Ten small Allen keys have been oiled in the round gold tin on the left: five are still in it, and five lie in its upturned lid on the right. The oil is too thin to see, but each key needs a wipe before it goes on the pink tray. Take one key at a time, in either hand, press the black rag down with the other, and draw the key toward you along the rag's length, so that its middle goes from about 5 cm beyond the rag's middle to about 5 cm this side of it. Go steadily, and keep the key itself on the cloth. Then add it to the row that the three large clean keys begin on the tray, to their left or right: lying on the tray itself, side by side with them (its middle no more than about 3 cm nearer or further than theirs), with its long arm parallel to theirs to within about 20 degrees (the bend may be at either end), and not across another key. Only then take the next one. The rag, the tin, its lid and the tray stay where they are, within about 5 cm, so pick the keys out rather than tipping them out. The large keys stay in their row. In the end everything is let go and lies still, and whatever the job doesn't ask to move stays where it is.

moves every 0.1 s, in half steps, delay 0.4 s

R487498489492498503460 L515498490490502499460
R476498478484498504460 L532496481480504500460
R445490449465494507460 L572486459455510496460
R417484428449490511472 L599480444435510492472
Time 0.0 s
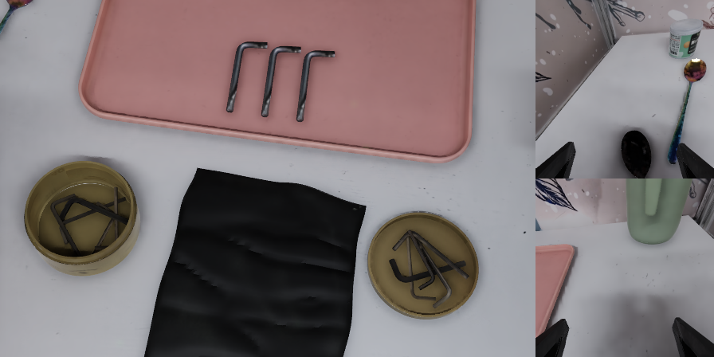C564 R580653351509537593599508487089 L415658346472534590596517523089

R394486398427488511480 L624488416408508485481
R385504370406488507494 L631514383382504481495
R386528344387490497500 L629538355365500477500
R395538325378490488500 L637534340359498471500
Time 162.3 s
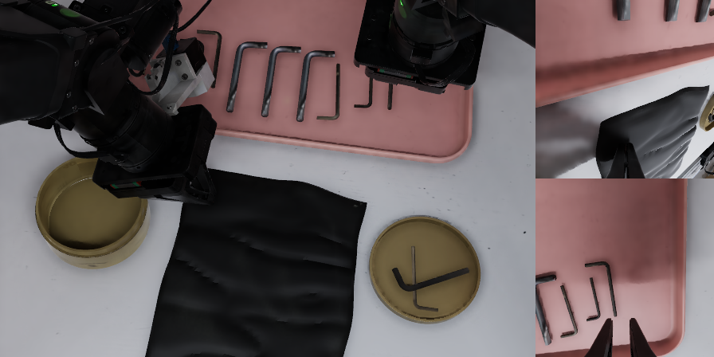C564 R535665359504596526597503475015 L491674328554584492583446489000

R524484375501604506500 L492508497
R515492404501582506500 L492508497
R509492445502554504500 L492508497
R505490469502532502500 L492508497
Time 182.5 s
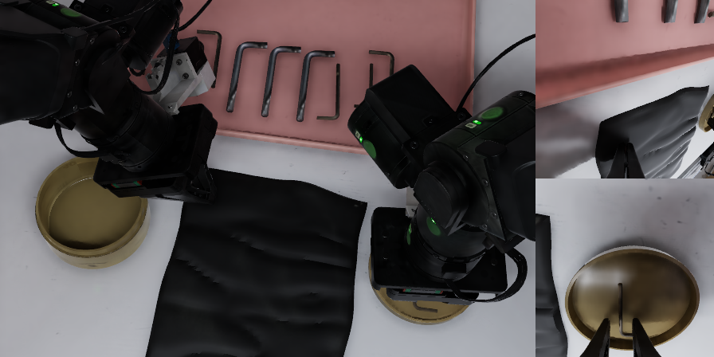C564 R534675312496600504600504497017 L491674328554584492583446489000

R500504504 L490508497499500506500
R500504502 L490508497499500506500
R500504502 L491508495499500506500
R502504502 L491508495499500506500
R502504502 L491508495499500506500
R502504502 L491508495499500506500
R502504500 L491508495
R502504500 L490508497499500506500
R502504500498502500483 L491508495499500506500
R502504500498502500483 L491508495
R502504500498502500494 L491508495499500506500
R502504498 L490508497499500506500
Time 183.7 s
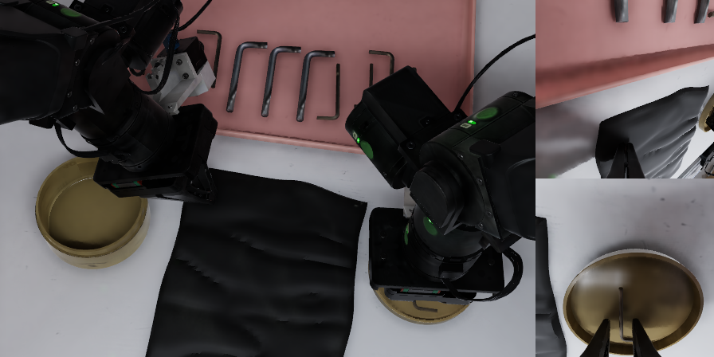C564 R533676312496600503600504497017 L491674328554584492583446489000

R502504498 L489508495499500506500
R502504498 L491508495499500506500
R502500500 L489508495499500506500
R502494502 L489508495499500506500
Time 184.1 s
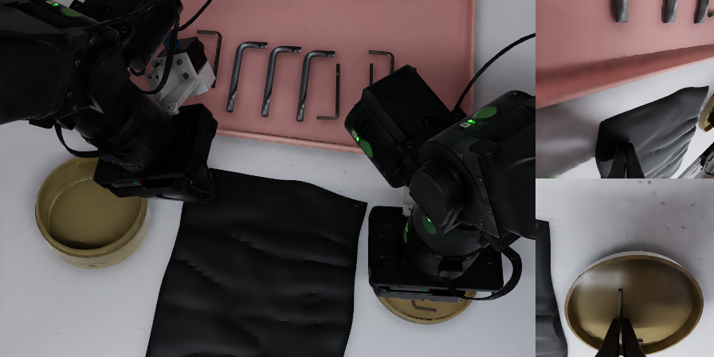C564 R533676312496600504600504497002 L491674328554584492583446489000

R503470506 L489508495499500506500
R501446510 L491508495499500506500
R495424511 L491508495499500506500
R489410511 L489508495499500506500
R452428519492504505499 L489508495499500506500
R416448526486508505499 L490508497499500506500
R373478536479514510499 L489508495499500506500
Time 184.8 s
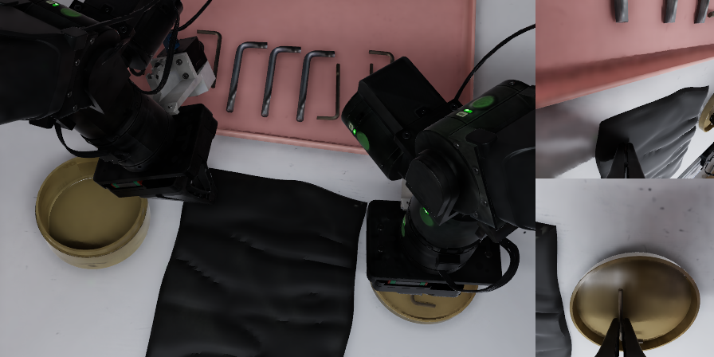C564 R533674313497600503600503497002 L491674328554584492583446489000

R353500534473516511499 L491508495499500506500
R378502524475518510499 L491508495499500506500
R405494515479516510499 L490508497499500506500
R455480496484512506499 L489508495499500506500
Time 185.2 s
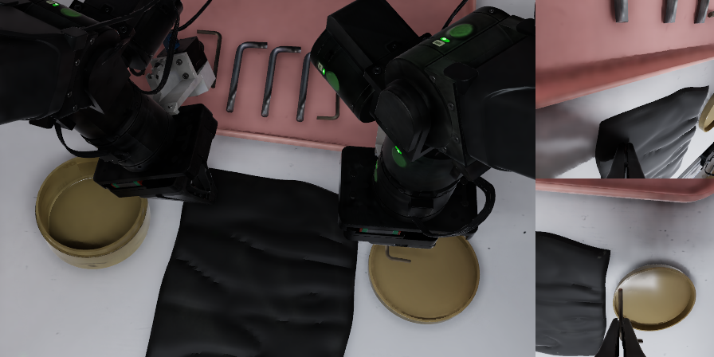C564 R523665321495600503600505495002 L491674328554584492583446489000

R483474490488508505499 L491508495499500506500
R498474482492506503499 L491508495499500506500
R501476486494504503499 L489508495499500506500
R499476488 L489508495499500506500
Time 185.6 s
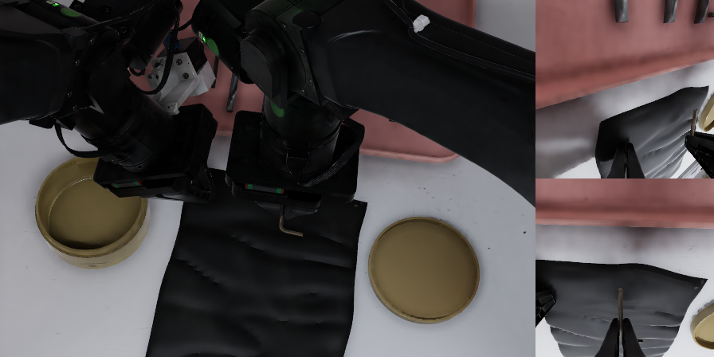C564 R503670328491599494599509489002 L491674328554584492583446489000

R499476490 L489508495499500506500
R499476492 L489508495499500506500
R498478496 L489508495499500506500
R496480500 L489508495499500506500
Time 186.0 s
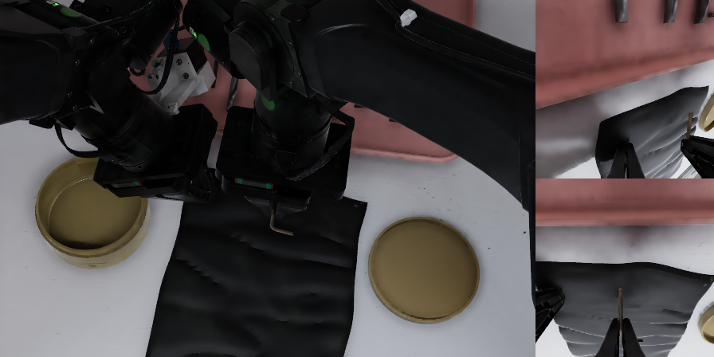C564 R503670327491599492599508485002 L491674328554584492583446489000

R496482502 L491508495499500506500
R496482504 L489508495499500506500
R496486504 L489508495499500506500
R498494502 L491508495499500506500
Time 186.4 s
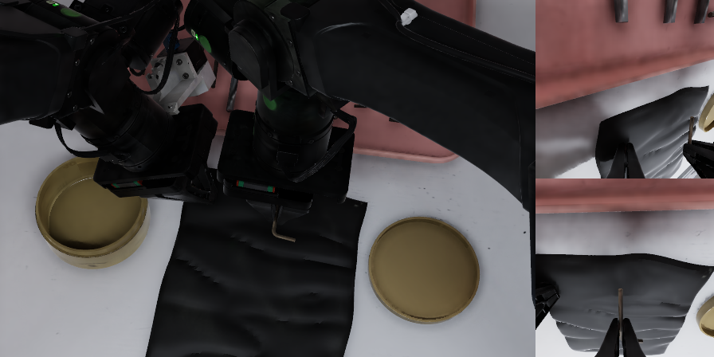C564 R503670325491599489599507485002 L491674328554584492583446489000

L489508495499500506500
R500504500 L489508495499500506500
R500504500 L489508495499500506500
R500504500 L489508495499500506500
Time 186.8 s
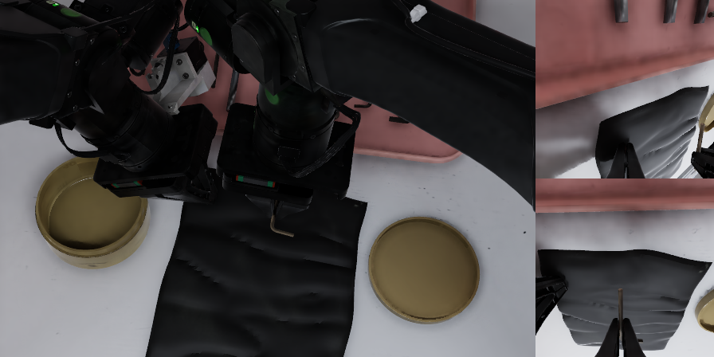C564 R502667326489599490598509485002 L491674328554584492583446489000

R500504500 L489508495499500506500
R500504500 L489508495499500506500
L491508495499500506500
L489508495499500506500
L489508495499500506500
L489508495499500506500
R500510500 L489508495499500506500
R500518500 L489508495499500506500
R500534500498500500499 L489508495499500506500
R502548498496500498499 L489508495499500506500
R504558496494500499499 L491508495499500506500
R504562498494500499499 L489508495499500506500
R503558492492500497499 L489508495499500506500
